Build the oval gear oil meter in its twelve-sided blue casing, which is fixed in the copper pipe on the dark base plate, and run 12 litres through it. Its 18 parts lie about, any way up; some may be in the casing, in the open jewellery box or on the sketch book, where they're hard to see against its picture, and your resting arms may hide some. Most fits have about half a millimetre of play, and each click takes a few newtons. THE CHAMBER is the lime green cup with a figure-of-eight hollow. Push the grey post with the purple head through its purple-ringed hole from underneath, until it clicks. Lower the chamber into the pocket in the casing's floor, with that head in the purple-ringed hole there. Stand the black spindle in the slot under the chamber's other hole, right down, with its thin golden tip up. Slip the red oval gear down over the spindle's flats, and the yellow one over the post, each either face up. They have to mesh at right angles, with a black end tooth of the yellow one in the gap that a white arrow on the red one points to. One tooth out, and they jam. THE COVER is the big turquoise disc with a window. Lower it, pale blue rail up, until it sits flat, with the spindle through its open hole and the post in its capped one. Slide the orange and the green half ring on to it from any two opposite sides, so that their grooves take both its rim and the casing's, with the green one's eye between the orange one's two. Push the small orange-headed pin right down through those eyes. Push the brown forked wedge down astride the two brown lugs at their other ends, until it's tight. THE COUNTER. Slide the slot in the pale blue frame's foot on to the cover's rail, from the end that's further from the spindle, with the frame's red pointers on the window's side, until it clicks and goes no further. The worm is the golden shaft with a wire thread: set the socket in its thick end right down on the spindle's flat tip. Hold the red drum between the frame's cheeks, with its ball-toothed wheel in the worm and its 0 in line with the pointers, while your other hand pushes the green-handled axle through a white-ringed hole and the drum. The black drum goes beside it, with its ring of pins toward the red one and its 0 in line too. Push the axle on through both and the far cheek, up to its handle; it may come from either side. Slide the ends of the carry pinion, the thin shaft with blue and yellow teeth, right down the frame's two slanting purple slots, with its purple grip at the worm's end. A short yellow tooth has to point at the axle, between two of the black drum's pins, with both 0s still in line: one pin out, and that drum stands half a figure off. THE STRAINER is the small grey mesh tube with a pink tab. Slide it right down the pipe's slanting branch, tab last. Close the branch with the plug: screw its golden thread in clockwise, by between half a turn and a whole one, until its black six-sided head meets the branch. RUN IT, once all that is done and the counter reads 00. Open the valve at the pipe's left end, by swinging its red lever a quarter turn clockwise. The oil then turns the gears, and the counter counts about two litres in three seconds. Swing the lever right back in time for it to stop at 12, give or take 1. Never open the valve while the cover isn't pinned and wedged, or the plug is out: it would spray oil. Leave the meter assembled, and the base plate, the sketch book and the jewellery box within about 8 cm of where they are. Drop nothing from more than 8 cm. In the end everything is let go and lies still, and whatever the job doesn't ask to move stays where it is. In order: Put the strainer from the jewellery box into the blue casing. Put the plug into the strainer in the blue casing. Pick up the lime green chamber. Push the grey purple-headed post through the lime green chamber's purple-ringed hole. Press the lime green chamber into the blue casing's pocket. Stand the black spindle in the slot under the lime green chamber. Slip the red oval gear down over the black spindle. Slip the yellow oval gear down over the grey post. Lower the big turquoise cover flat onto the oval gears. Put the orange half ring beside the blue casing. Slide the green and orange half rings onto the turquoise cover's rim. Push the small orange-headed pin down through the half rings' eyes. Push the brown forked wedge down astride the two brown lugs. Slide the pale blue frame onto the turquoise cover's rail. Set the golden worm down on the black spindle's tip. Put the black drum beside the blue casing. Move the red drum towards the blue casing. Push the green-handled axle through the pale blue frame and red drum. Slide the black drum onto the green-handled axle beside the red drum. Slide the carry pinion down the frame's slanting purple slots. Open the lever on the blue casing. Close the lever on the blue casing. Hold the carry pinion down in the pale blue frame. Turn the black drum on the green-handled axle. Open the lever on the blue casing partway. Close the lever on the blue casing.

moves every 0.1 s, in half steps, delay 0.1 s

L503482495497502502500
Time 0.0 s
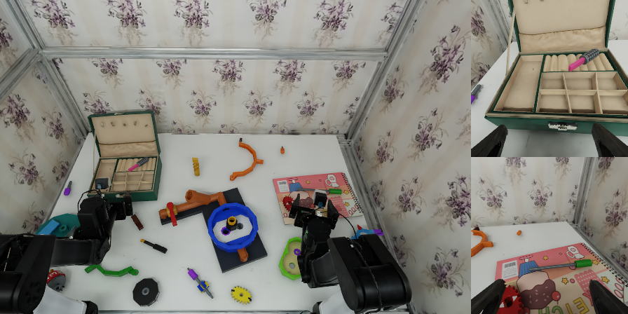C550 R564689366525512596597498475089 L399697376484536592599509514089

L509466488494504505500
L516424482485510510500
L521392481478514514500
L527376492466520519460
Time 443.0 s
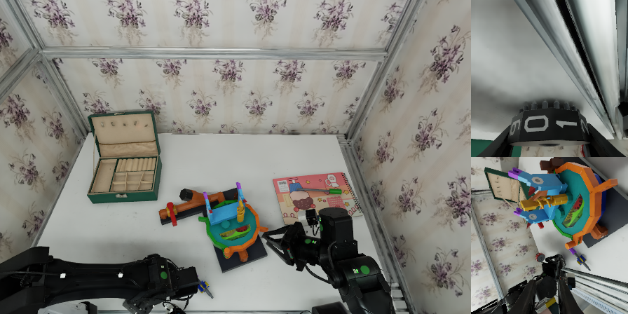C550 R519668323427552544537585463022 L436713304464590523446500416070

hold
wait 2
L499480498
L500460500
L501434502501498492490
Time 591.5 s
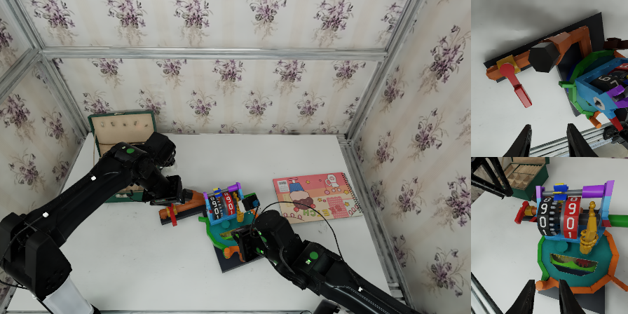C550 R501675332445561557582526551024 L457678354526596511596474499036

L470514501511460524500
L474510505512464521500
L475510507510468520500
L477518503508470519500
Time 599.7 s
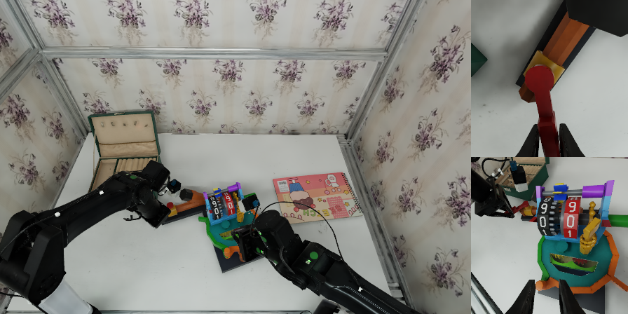C550 R501675332445561557582526551024 L440702355505598517578507438020

L469496522513556510500
L471496525515556509500
L474496525513552507500
L477496526513548507500
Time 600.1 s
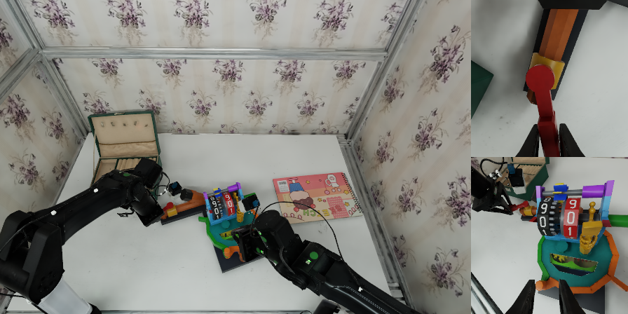C550 R501675332445561557582526551024 L437701357508598517558509419020

L480496523513540507500
L483496524512538506500
L483496526512538506500
L484496528512536506500
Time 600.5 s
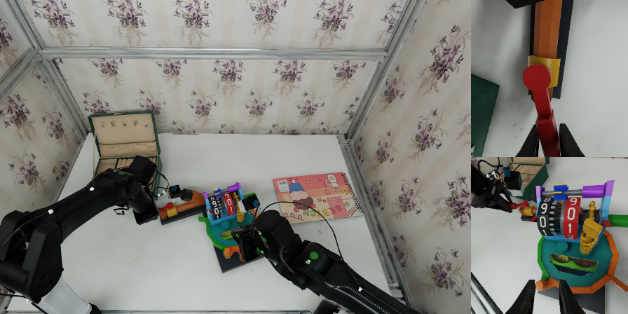C550 R501675332445561557582526551024 L435701359512598518540512409020

L485498527511524504500
L490498523509514505500
L490498520508506504500
L492498519508504504500
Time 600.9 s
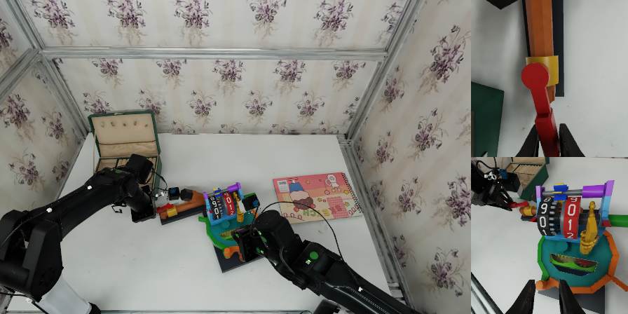C550 R501675332445561557582526551024 L434701360513597518529513405020

L492498516508502504500
L492498516508500504500
L492498516507500502500
L494498515507498502500
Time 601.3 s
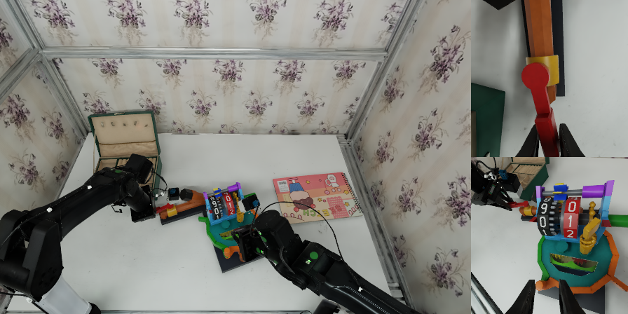C550 R501675332445561557582526551024 L434701360513597518527514405020

L494498515507498502500
L496498511
L498498507
L501498504
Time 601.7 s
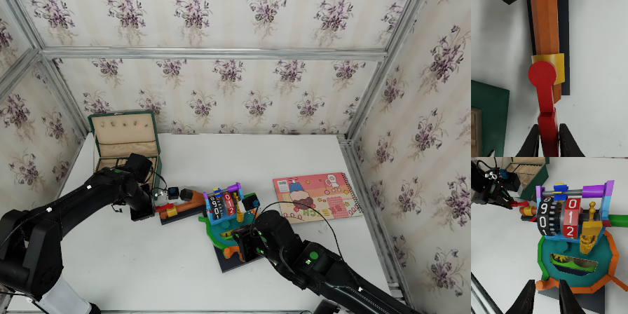C550 R501675332445561557582526551024 L433701362512597520527517405020

hold
hold
hold
hold
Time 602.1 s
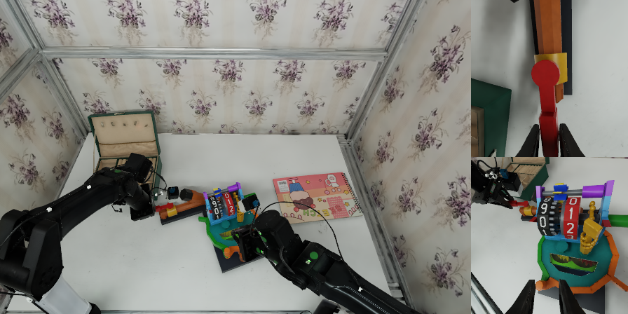C550 R501675332445561557582526551024 L433701362512597521527517405020

hold
hold
hold
hold
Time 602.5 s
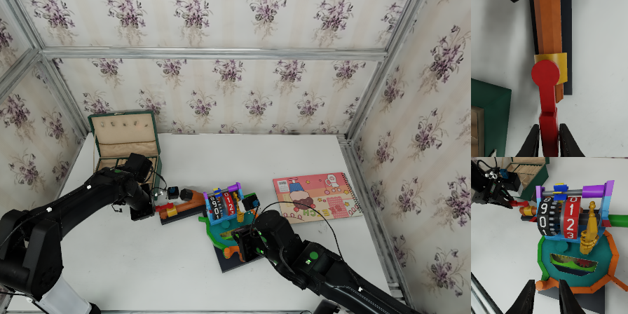C550 R501675332445561557582526551024 L433701362512597521527517405020

hold
hold
hold
hold
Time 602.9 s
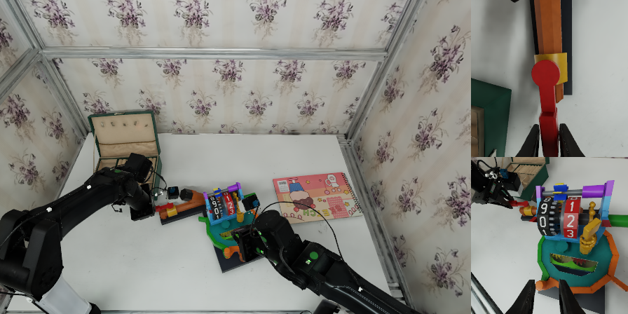C550 R501675332445561557582526551024 L433701362512597521527517405020

hold
hold
hold
hold
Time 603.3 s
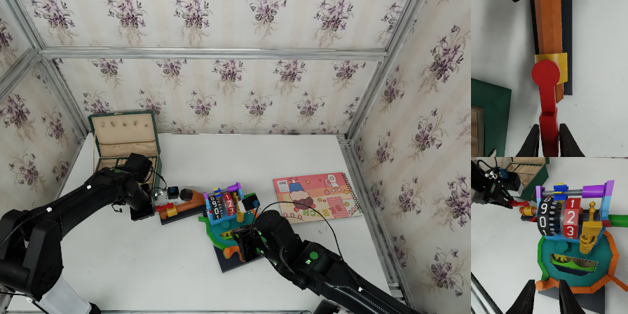C550 R501675332445561557582526551024 L433701362512597521527517405020

hold
hold
hold
hold
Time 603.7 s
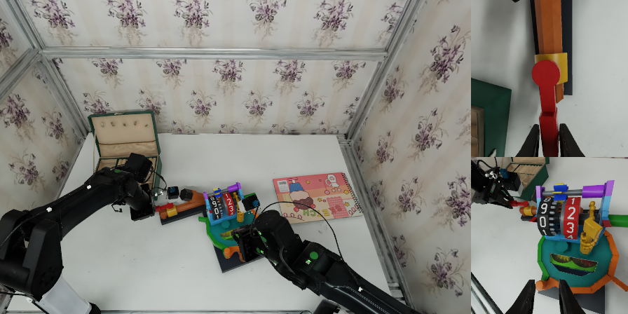C550 R501675332445561557582526551024 L433701362512597521527517405020

hold
hold
hold
hold
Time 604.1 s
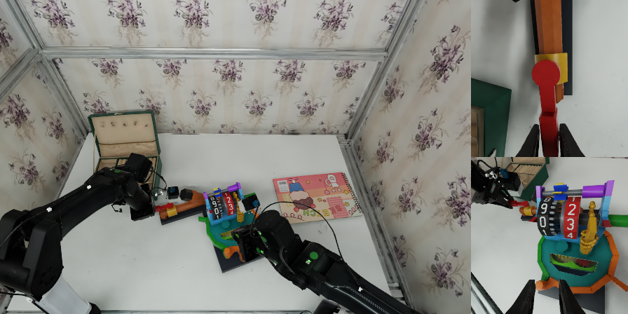C550 R501675332445561557582526551024 L433701362512597521527517405020

hold
hold
hold
hold
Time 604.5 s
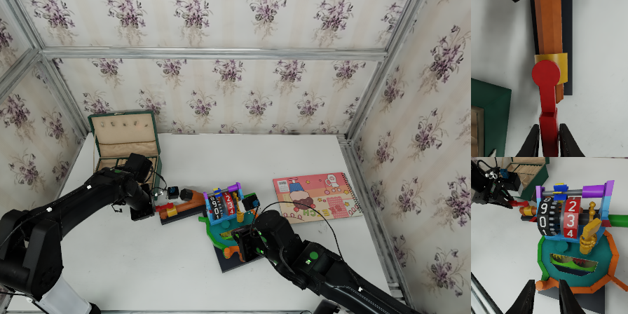C550 R501675332445561557582526551024 L433701362512597521527517405020

hold
hold
hold
hold
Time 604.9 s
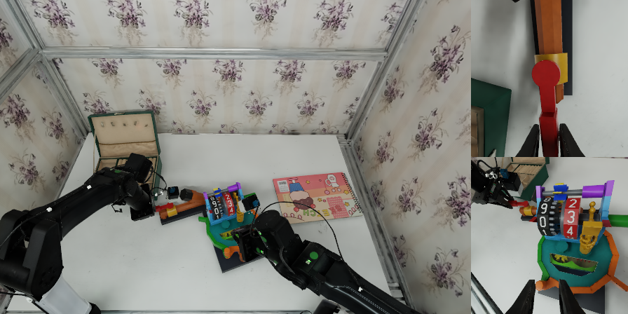C550 R501675332445561557582526551024 L433701362512597521527517405020

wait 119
L502500496497490500500
L503500490497480500500
L505500486496472498500
L505502481495466497500
L505506473492458496500
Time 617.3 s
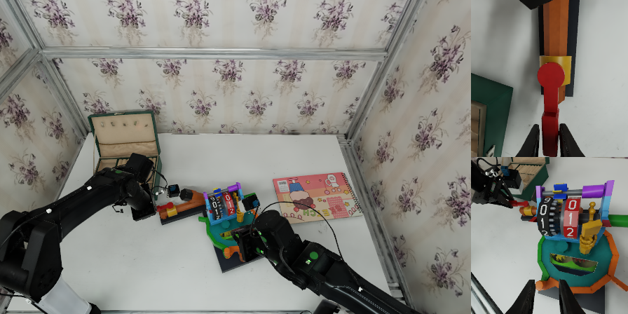C550 R501675332445561557582526551024 L434700362511597523535519408020

L504514466488450497500
L505520458483444498500
L503526452478440497500
L501528446476438499500
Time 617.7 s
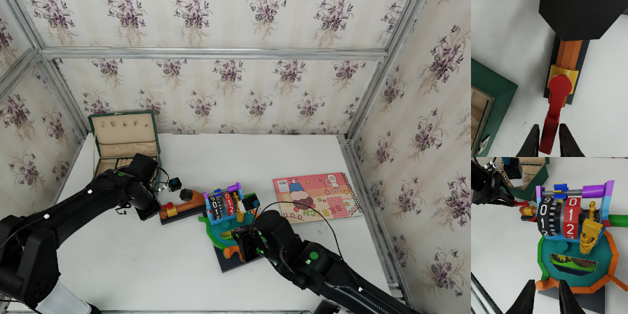C550 R501675332445561557582526551024 L437697363509595529554520418020

L499530440473438498500
L504532434472440497500
L507534431469440496500
L510536429468442495500
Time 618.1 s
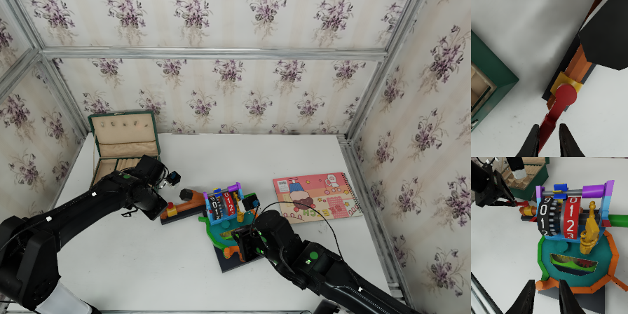C550 R501675332445561557582526551024 L440697363505594533575518437020

L506536429466440496500
L503536432465440497500
L502534440468438497500
L503532449470438498500
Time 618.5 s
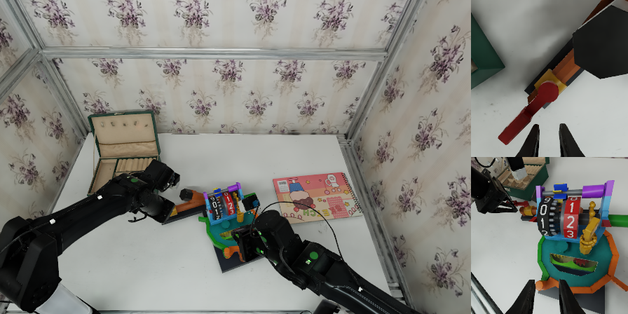C550 R501675332445561557582526551024 L444697358504595530590509457020

L505534455472438499500
L504536456471438502500
L501536459472438504500
L499536460474438505500
